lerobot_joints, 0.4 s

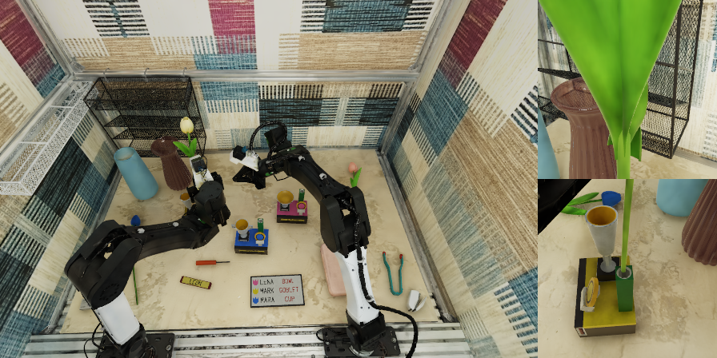R joints 24 127 114 -38 -54 -47, 442 35 195, 0 89 -47, 100 0 -1, 0. L joints -39 102 57 47 -67 2, 436 154 248, 88 47 -1, 47 -88 -2, 4. Camera -116 -60 887, 62 -1 -78, -3 -100 -1
{"right_j1.pos": 24.2, "right_j2.pos": 127.1, "right_j3.pos": 113.8, "right_j4.pos": -38.5, "right_j5.pos": -54.2, "right_j6.pos": -46.9, "right_grip.pos": 0, "left_j1.pos": -38.9, "left_j2.pos": 102.4, "left_j3.pos": 56.6, "left_j4.pos": 47.0, "left_j5.pos": -67.1, "left_j6.pos": 1.8, "left_grip.pos": 5}

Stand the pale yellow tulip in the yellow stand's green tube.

{"right_j1.pos": 24.1, "right_j2.pos": 127.1, "right_j3.pos": 113.7, "right_j4.pos": -38.4, "right_j5.pos": -54.3, "right_j6.pos": -47.0, "right_grip.pos": 0, "left_j1.pos": -38.8, "left_j2.pos": 103.8, "left_j3.pos": 56.7, "left_j4.pos": 46.7, "left_j5.pos": -67.1, "left_j6.pos": 1.3, "left_grip.pos": 0}
